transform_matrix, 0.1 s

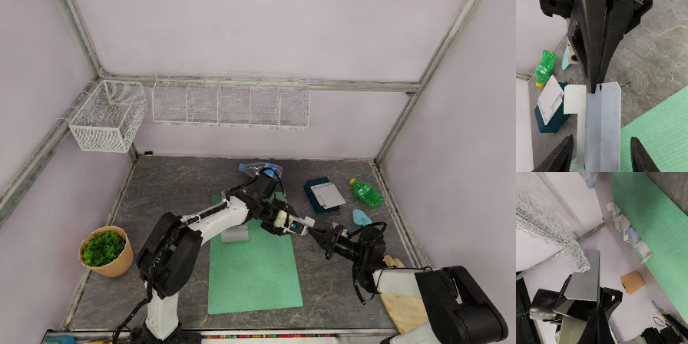R 328 -97 145, 50 85 -16, -50 14 -85, 1. L 344 -32 148, 12 -75 -65, -77 35 -54, 51. Camera -95 85 881, 66 1 -75, 7 -100 6
right matrix: 0.703 -0.502 0.504 0.328 -0.510 0.139 0.849 -0.097 -0.496 -0.854 -0.158 0.145; gripper: 0.001
left matrix: -0.629 -0.768 0.117 0.344 -0.565 0.350 -0.747 -0.032 0.533 -0.536 -0.654 0.148; gripper: 0.051

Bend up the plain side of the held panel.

right gripper: 0.000
left matrix: -0.629 -0.768 0.117 0.344 -0.565 0.350 -0.747 -0.032 0.533 -0.536 -0.655 0.149; gripper: 0.024
